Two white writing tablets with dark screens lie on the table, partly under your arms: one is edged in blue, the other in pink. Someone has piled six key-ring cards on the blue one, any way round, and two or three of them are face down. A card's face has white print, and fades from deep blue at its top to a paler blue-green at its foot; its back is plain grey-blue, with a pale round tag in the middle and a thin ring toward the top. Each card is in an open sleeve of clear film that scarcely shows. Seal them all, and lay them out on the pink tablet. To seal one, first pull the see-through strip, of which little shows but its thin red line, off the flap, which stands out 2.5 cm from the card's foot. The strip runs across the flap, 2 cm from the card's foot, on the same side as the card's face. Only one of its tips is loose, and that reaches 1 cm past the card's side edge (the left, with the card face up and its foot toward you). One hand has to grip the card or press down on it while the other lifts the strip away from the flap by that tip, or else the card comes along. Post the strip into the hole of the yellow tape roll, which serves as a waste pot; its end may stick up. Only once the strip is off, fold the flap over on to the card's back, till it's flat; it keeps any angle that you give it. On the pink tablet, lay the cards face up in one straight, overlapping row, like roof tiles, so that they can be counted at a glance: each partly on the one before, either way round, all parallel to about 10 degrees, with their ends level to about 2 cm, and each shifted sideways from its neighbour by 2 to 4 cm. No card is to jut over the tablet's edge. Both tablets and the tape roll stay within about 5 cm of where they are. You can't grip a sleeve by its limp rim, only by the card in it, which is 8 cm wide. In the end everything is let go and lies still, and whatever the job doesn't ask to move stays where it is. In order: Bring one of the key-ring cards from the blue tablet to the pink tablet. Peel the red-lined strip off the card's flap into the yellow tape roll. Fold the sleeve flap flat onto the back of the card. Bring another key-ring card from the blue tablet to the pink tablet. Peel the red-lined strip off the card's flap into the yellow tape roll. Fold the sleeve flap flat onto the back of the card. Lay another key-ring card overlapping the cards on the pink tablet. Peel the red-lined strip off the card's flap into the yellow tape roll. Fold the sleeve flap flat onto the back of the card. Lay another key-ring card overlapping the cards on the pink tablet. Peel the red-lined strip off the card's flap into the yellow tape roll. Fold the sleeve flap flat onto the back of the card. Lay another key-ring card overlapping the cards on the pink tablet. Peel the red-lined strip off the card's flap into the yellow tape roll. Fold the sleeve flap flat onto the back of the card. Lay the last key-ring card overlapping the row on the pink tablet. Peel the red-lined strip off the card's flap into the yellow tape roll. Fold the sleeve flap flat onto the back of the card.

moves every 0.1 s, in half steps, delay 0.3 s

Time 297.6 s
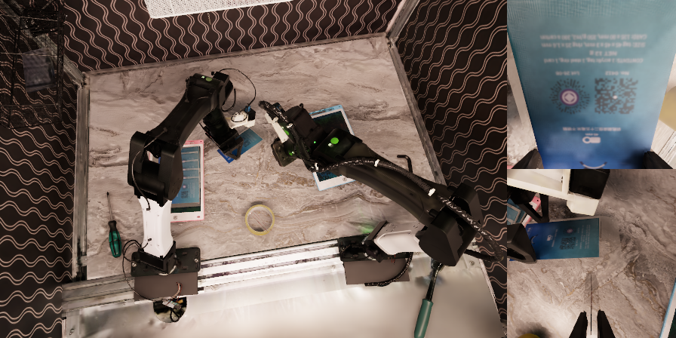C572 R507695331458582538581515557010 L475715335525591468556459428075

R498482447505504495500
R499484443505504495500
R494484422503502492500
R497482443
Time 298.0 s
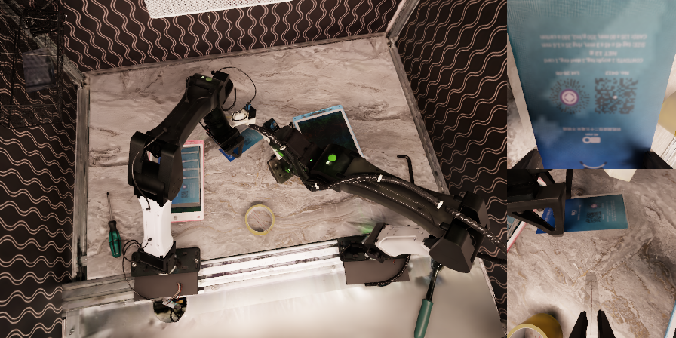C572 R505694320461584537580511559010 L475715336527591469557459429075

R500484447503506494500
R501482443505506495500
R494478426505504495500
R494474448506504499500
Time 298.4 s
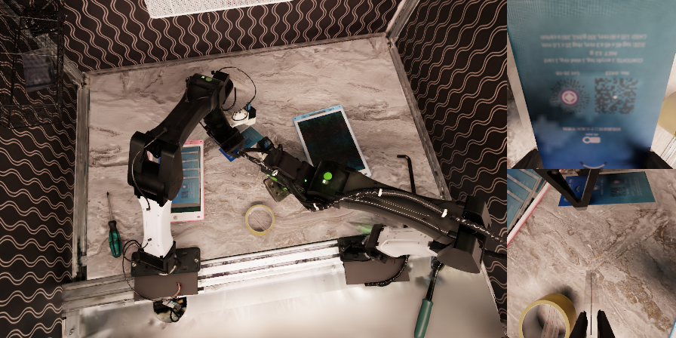C572 R504695308464586535579508561010 L476715336527591469557459429075

R496470453506506499500
R492468450506506499500
R485468431507504497500
R483496428505502497500
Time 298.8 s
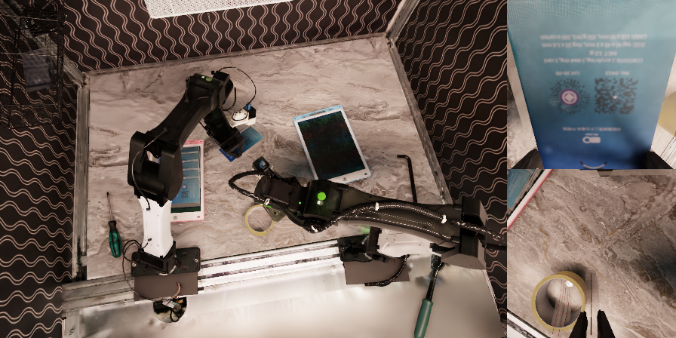C572 R503696297469589534578503563010 L476715336527591469557459429075

R488524439503506494500
R494530465505508495500
R496542489505508497500
R492544509506508501500
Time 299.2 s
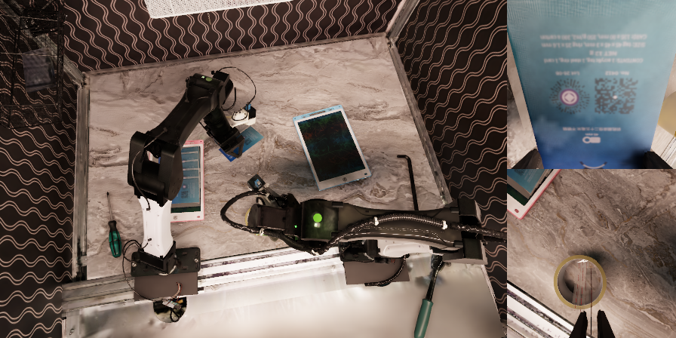C572 R501694284470589534576501565010 L476715336527591469557459429075

R490544515506506503500
R483532516505506505500
R477522515507504509500
R477516517507504509500
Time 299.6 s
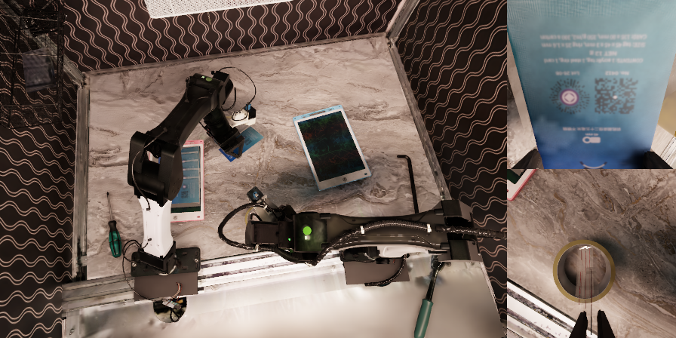C572 R502702281475591534577498564010 L476715336527591469557459429075

R481516517507504507500
R483514519505504505500
R485512518505502505500
R485512518505502505500
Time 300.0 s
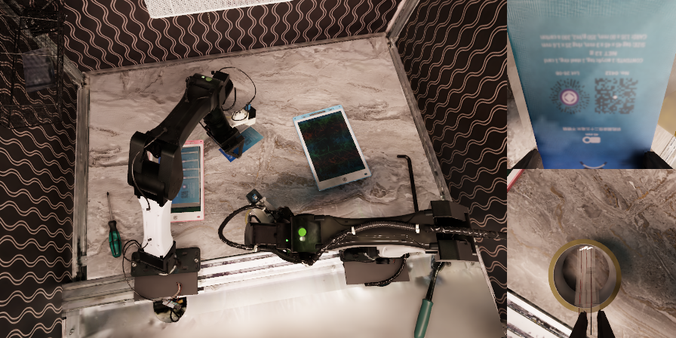C572 R501707281474591534577498564010 L476714336527591469557459429075

R485512516505502505500
R486510514506500503500
R488504512506500503500
R490500513506500503500
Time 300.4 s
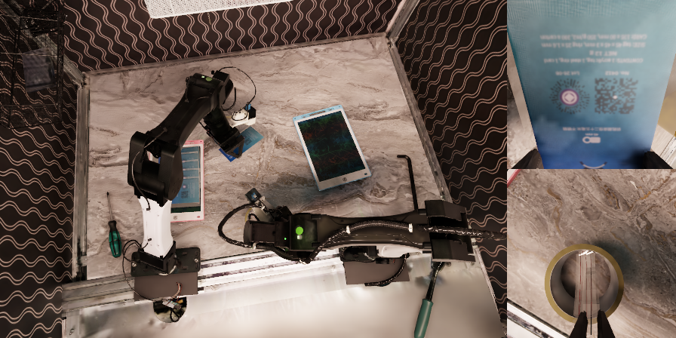C572 R500710282474590534578499563010 L476714336527591469557459429075

R492498511506500503500
R492498511
R494496511
R494496511
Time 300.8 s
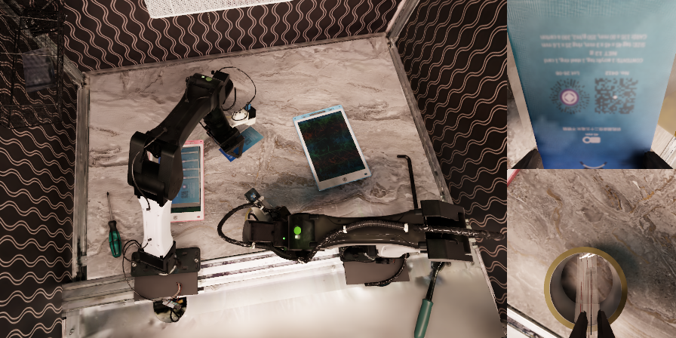C572 R499712282473590534578500562010 L476714336527591469557459429075

R494496509
R495498507
R497498506
R497498504
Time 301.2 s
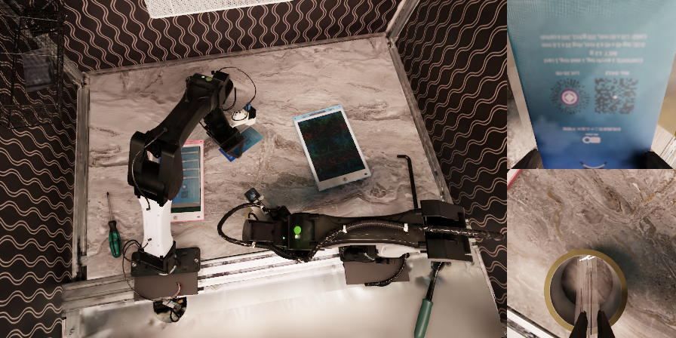C572 R499712283473590535578500562010 L476715336527591469557459429075

hold
hold
hold
hold
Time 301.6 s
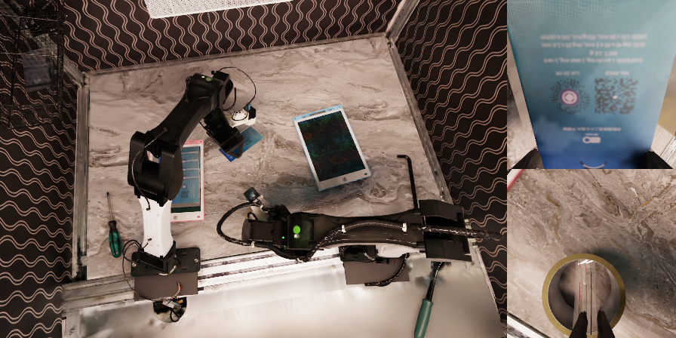C572 R499712284473589536578498562010 L476715336527591469557459429075

R498498500500500500514
R498498500500500500513
R498498500500500500508
hold
hold
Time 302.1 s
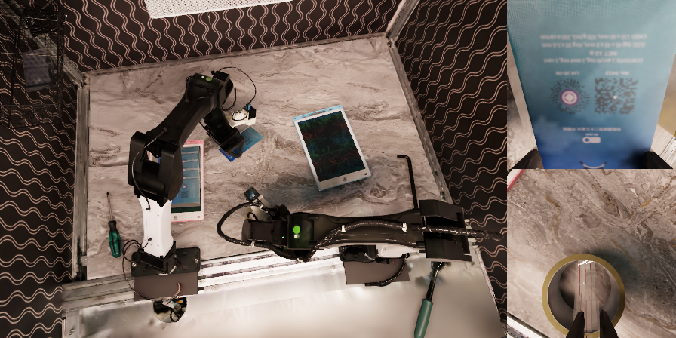C572 R499712284473589537578498562018 L476715336527591469557459429075

hold
R498464522504500503500
R499434546507500505500
R500436573513500510500
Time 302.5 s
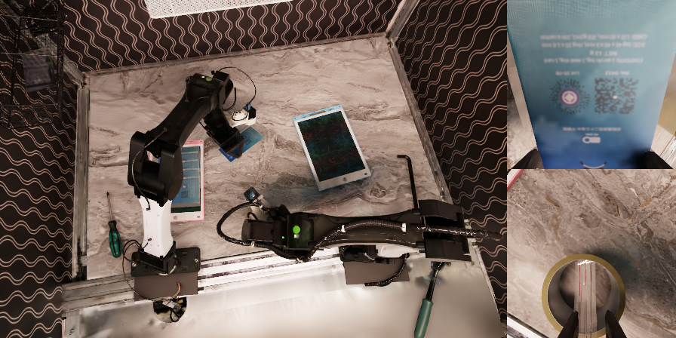C572 R498712284473589537578498562022 L476715336527591469557459429075

R505452584514498512500
R508472586516496511500
R503488559513494508500
R499494557513492508495
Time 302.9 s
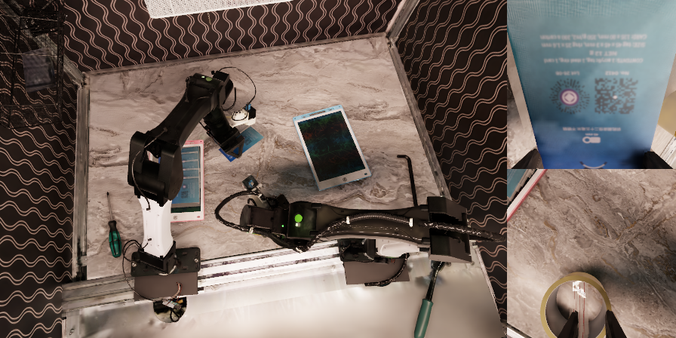C572 R497705292471587540580499560022 L476715336527591469557459429075

R496490562514492512495
R495488578517492517495
R495486558512492514500
R487482555514490516493
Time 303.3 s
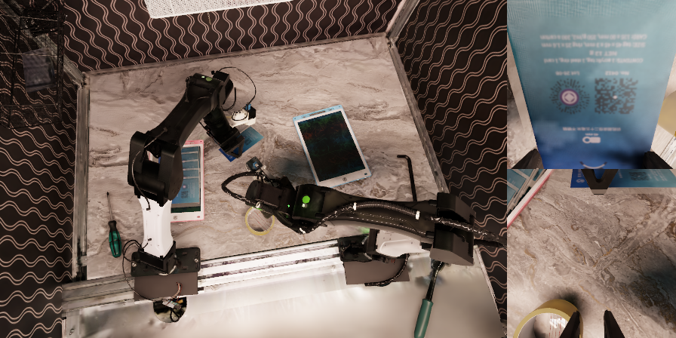C572 R498703304469583546580497560019 L476715336527591469557459429075

R482480560513490518494
R482482572515490521500
R489490557512492516500
R483494554512490516500
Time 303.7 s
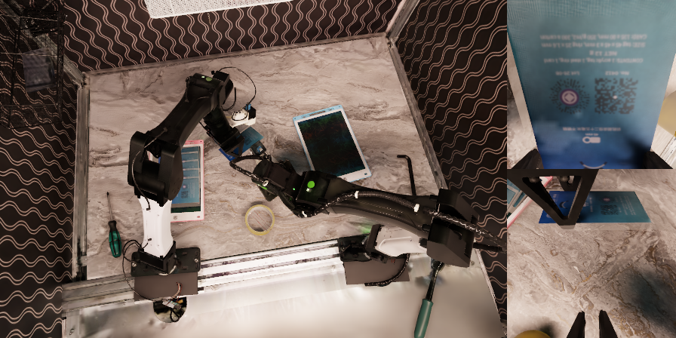C572 R499702316466578552580496559011 L476715336527591469557459429075

R480498558512488514500
R482498572514488516500
R487498557512490514500
R481496556512490516495
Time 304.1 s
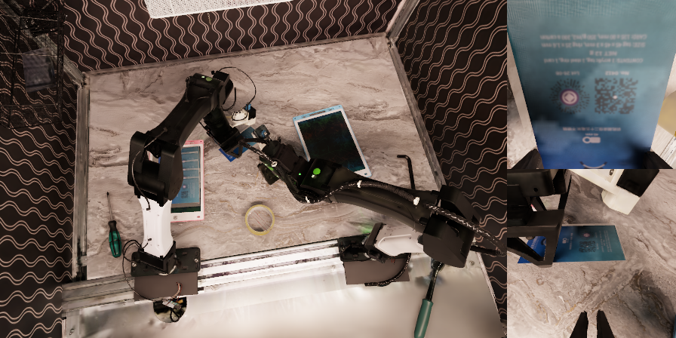C572 R499700328461572558581497559009 L476715336527591469557459429075

R479498555514488516495
R480502560512488516500
R485498554512490514500
R482502536510490514500
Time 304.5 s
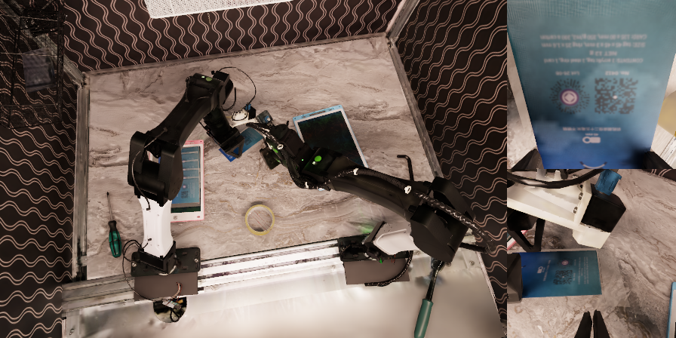C572 R500700339459567562581496558002 L476715336527591469557459429075

R480504523508488513500
R483510516506490511500
R490516513503492509500
R491518507501492506500
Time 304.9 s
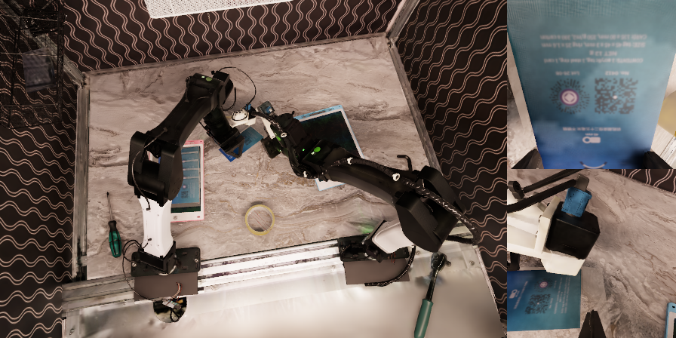C572 R500702348457563564581496558000 L476715336527591469557459429075

R491518505501492506500
R493518503501492506500
R493518503501492506500
R494518501501494506500
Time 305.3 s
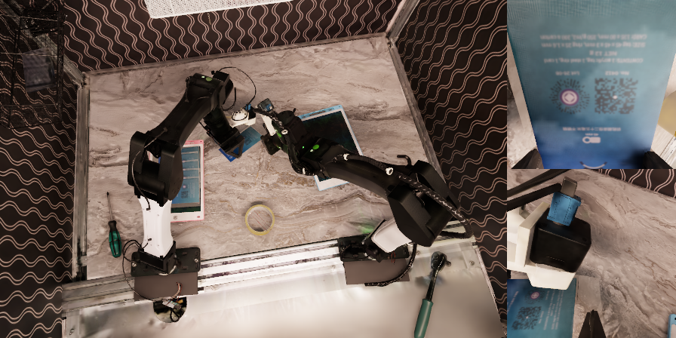C572 R500704351455561565581496559000 L476715336527591469557459429075

R492512499501494506500
R491508494501494506500
R493504493501494506500
R493506493499494506500
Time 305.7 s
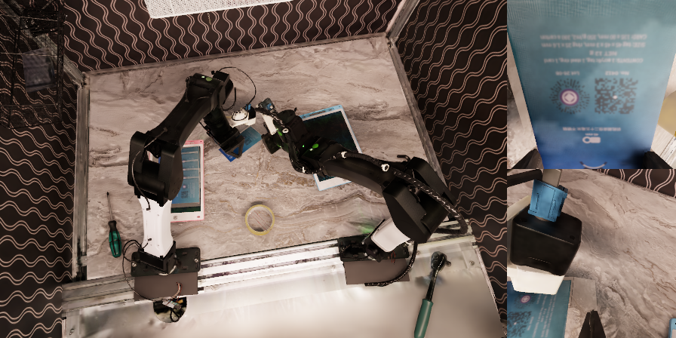C572 R500706353455561565580496559000 L476715336527591469557459429075

R493506491499494506500
R493506493499494506500
R493504493499494504500
R494500497
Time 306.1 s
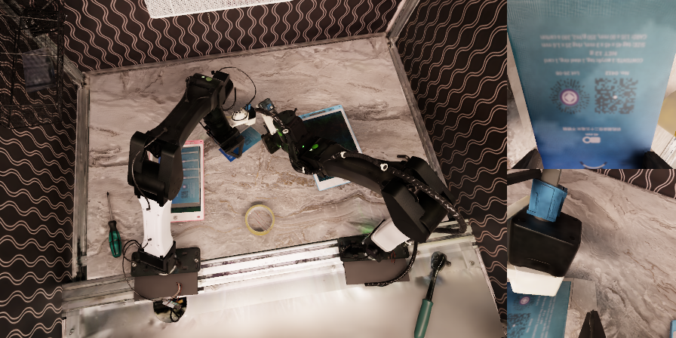C572 R500706353454560565580497559000 L476715336527591469557459429075

hold
hold
hold
hold
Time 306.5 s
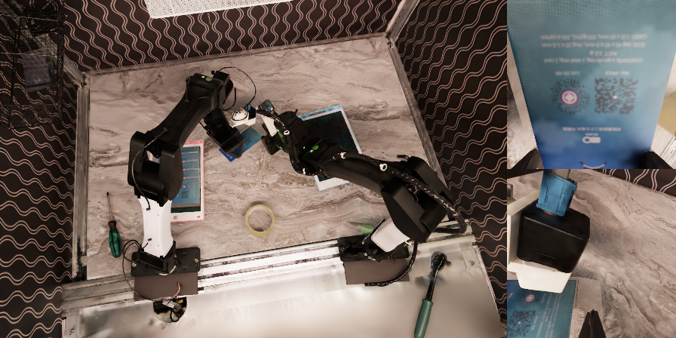C572 R499707352451559564579498561000 L476715336527591469557459429075

R502504498
hold
hold
hold
hold
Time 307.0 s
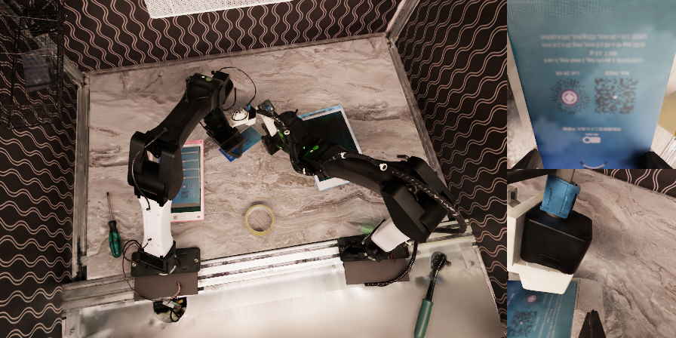C572 R499707352451559564579499562000 L476715336527591469557459429075

hold
R507516493
R512532486500502502500
R516550478
R513552480
R507540485
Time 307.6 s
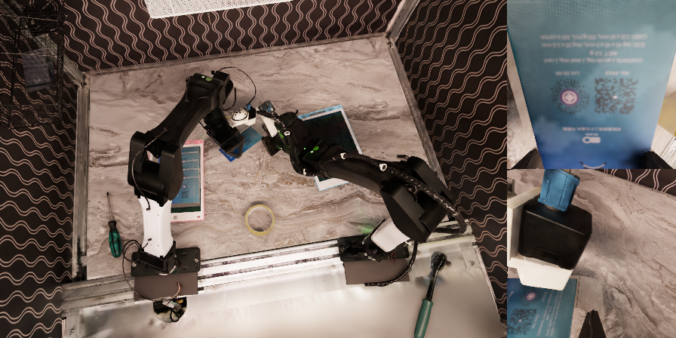C572 R500708351451560564579498562000 L476715336527591469557459429075

R502528490
R496502499503502505500
R493490505503502507500
R493488503503502507500
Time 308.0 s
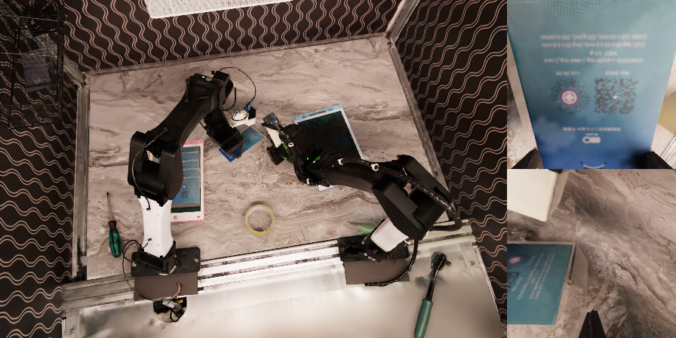C572 R503718348452562562578498562000 L475715336527591469557459429075

R494492501
R489494494
R483496491
R475496482
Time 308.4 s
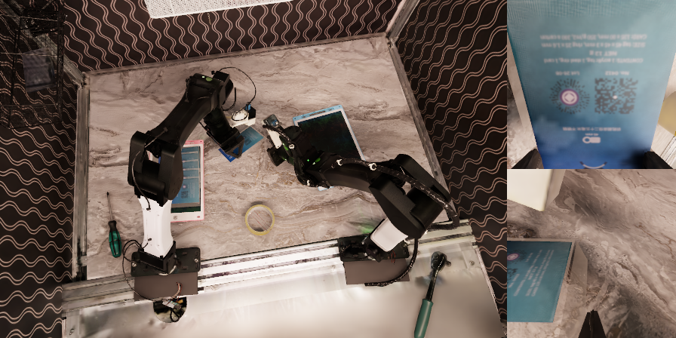C572 R503718348451560563578498562000 L475715336527591469557459429075

R467498476
R471496479
R472494483
R472492485
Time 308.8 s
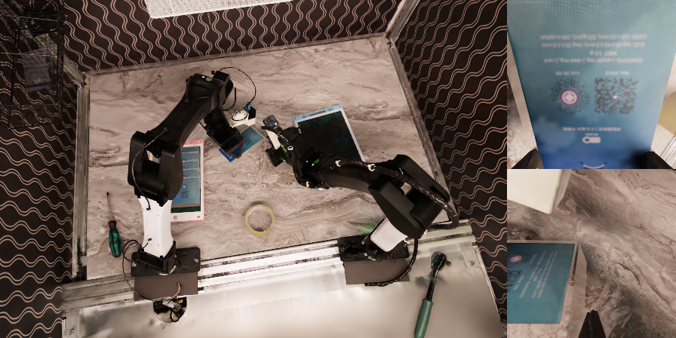C572 R502718347452560564579498561000 L475715336527591469557459429075

R472492485
R473488492
R478482498
R479474505
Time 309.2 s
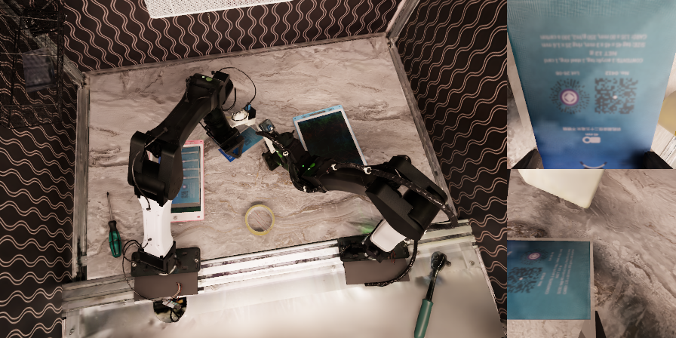C572 R499719344452560564579498561000 L475715336527591469557459429075

R477466506
R479468507
R483472505
R486478502
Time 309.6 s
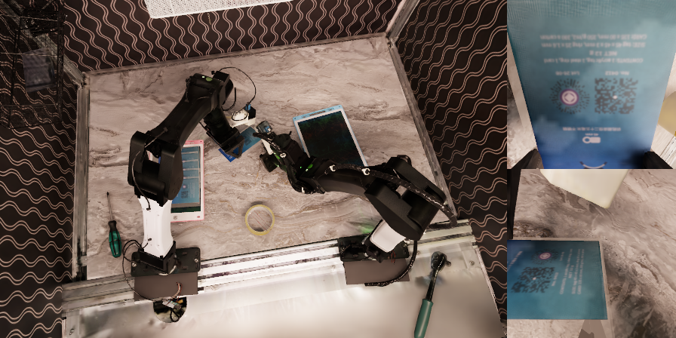C572 R498718343452560563579498562000 L475715336527591469557459429075

R488478502
R486478502
R488478502
R488478502
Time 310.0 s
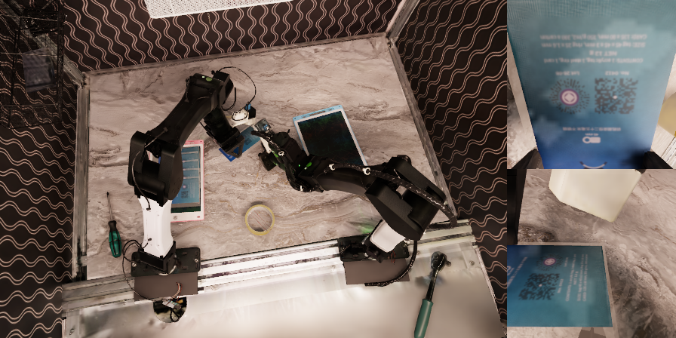C572 R497717344452561563579498562000 L476715337527591470557459429075

R491482503
R494486501
R494486501
R494486501
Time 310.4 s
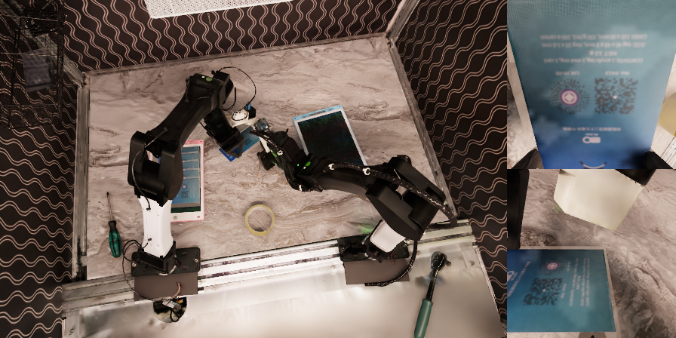C572 R496717344452561563579499561000 L476715337527591470557459429075

R493486503
R493486503
R493486503
R495486503
R496488501
R496490501
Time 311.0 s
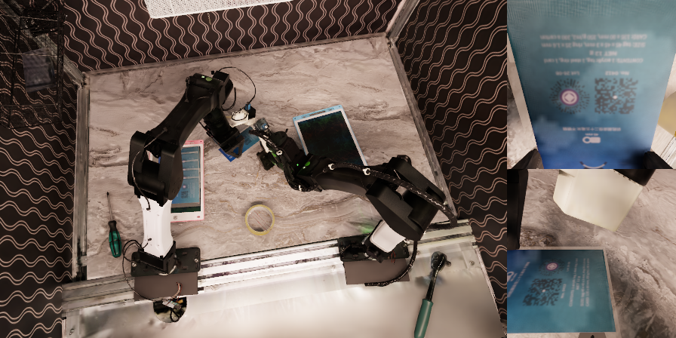C572 R496717344452561563579499561000 L475715336527591469558459429075

R495490503
R495492503
R495492503
R495492503
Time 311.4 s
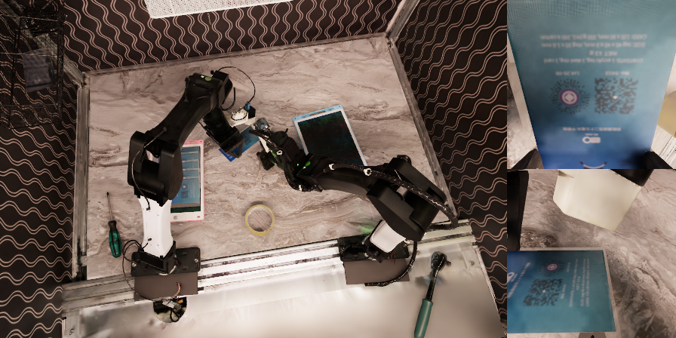C572 R496716344452561563579499561000 L476714336528591469557458430075

R495492503
R495492503
R495492503
R495492503
R495492503
R495492503
R496492501
R515482482
R533472461
R548466451 L474502484508508503490
R561482449 L449500465515518507490
R570528455490504486500 L436496455519522507490
R587576453478504474517 L433480463530526505490
R594592457475504468517 L430480472534526503490
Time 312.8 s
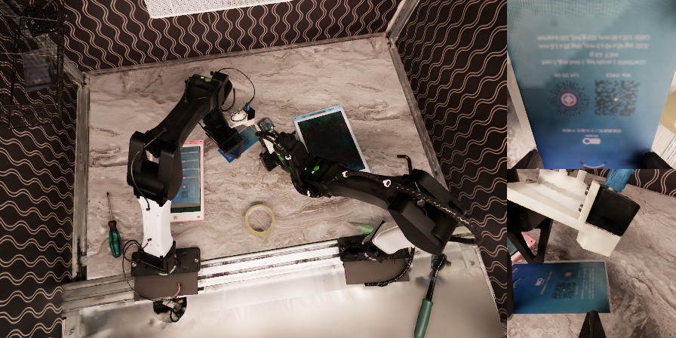C572 R497702341445550567578502562000 L474716334526591468557459428075

R598590459475504468511 L428488472532526503490
R601586466475504468519 L428494472532526505490
R604590468473502467519 L426496472532528505490
R600596468471502465511 L430498472531528507490
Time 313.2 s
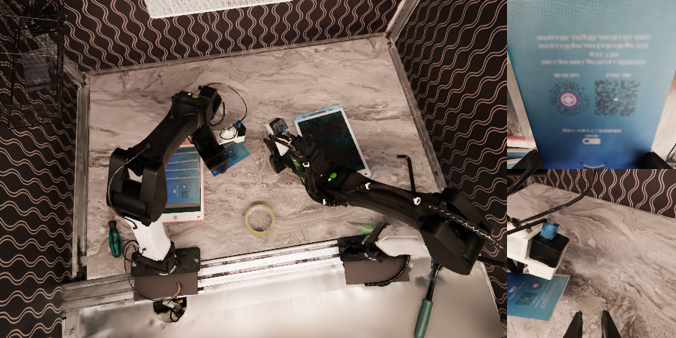C572 R502694337443544569578503562016 L463715325518595474549469418075

R599598463471500465520 L430500472531528507490
R596598461471498467519 L430506470531530507490
R593600463469498467510 L432510471529528507490
R591598462469498467519 L430512470529528507490
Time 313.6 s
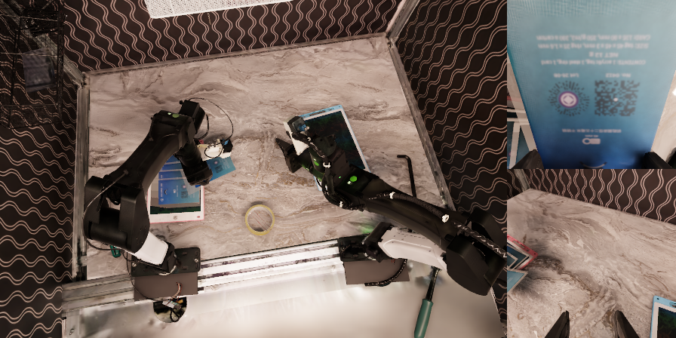C572 R512690336444542571580503560040 L452714317511598485538481409075

R586600459467496468519 L431514475529530507490
R582604459465496468511 L435514475527528506490
R565610460464496470500 L455508489521524506490
R555612460462496470519 L463506492520520503490
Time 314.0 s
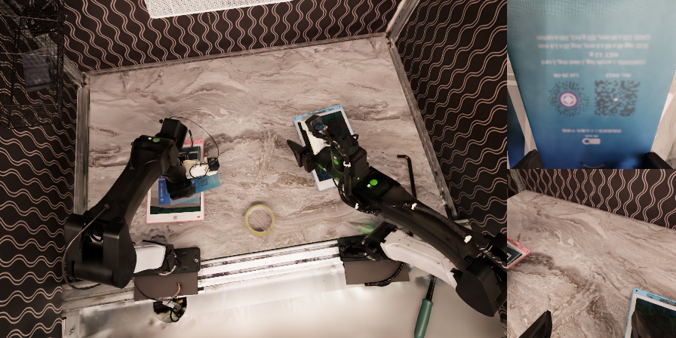C572 R523686335445542573580501560067 L440716309506600496527494404075

R551614460462496472519 L468508495518518503490
R553610462464498474510 L467510489516516503490
R551606464465498476500 L473506492514514502490
R544606465463498476500 L478504496512512502490
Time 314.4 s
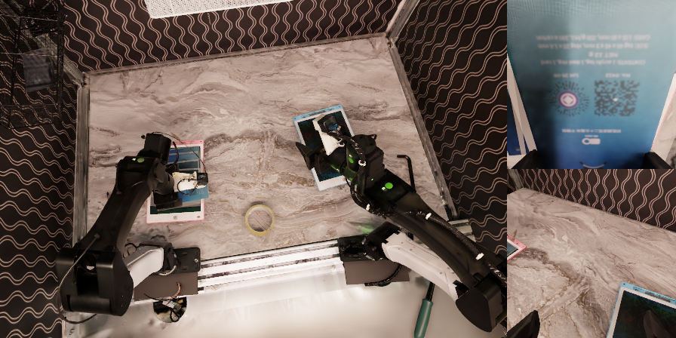C572 R529684334446543572580499560086 L432717304503600505516504401075

R538610466463498476500 L482504497510510502490
R536610465463498476500 L484504497510508502490
R536604467465500478500 L485504495510508500490
R536602467465500478500 L485504495508506499490
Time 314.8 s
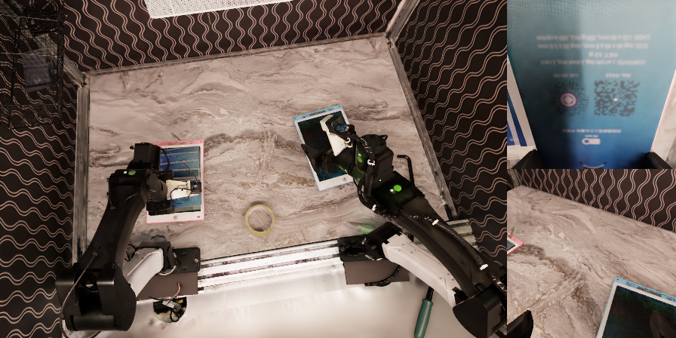C572 R533684334446543572580498560092 L428719302502599510510510401075

R533602469465500480500 L488502498508506499490
R529604470463500480500 L494502501506504499490
R527604470465500480500 L499502504
R523604471465500480500 L501502504
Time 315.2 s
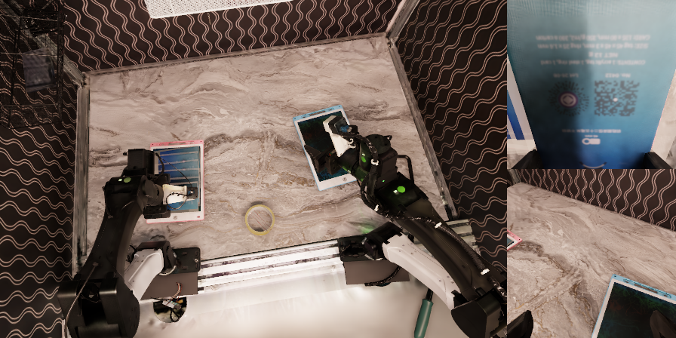C572 R535684333446544572579497561092 L425719300500599513507513401075

R523602471465500480500 L501502506
R523602473465500480500 L501500504
R523602473464500482500 L501500504
R521594473466502482500
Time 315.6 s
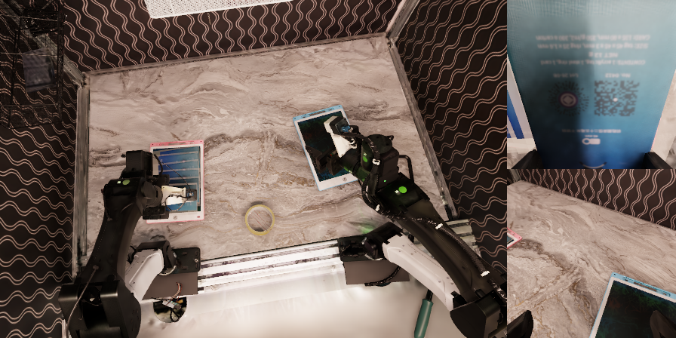C572 R536684333446544572579497561092 L425719300500599514504514401075

R516574474474500486500
R511544482483500491500
R508524489491500494500
R505512495494500497500
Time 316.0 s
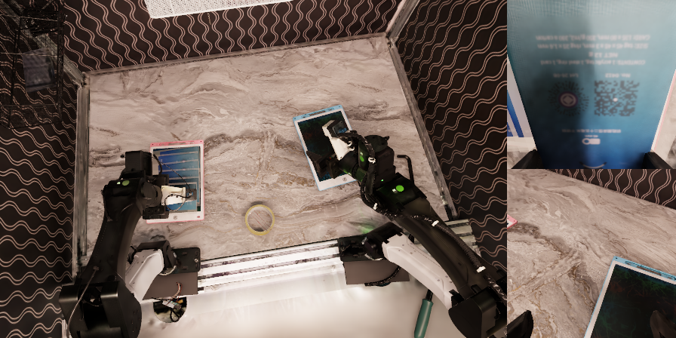C572 R538692331449554567579499561092 L425719300500599515505515401075

R502506498
hold
hold
hold
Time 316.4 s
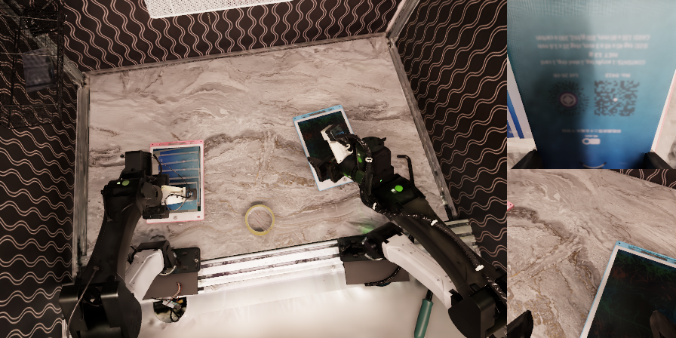C572 R539697329451559564579500561092 L425719300501599515505515401075

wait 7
L498514500499500504490
L498524500
L498530500499500508490
L497526506500498510490
L497516508501498508490
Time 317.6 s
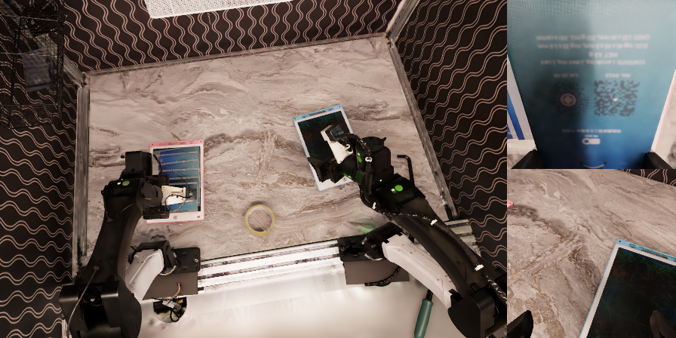C572 R539697329451560564579500561092 L425720300501599515505515401075

L494514509503498507490
L495516507501498506490
L495520505501498506490
L495520505
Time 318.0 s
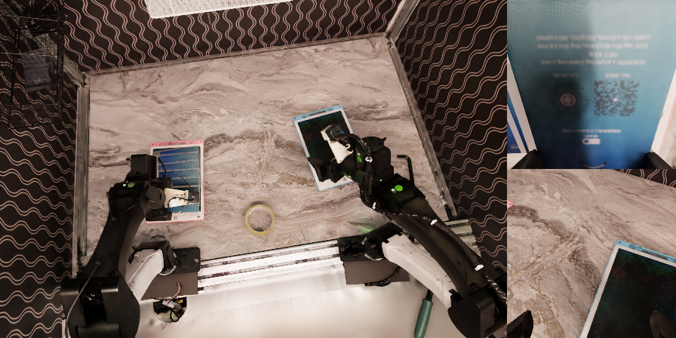C572 R539697329451559564579500561092 L425724299500599514504514401075

L497516506
L497510508
L497504506
L497502506
